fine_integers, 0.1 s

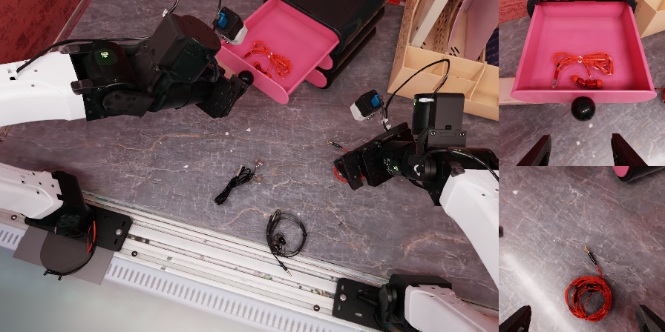R 254 -186 85, 39 43 -81, 71 -70 -3, 89. L 274 73 188, 69 -31 -66, -42 -91 0, 52. Camera -89 -65 704, 39 11 -92, 27 -96 0
25415,-18570,8452,-25515,-10571,-7982,8921,27364,7271,18792,26468,-5808,12098,5155

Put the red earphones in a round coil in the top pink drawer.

25491,-18779,7926,-25408,-10766,-8323,8965,27379,7268,18776,26480,-5787,12067,5190
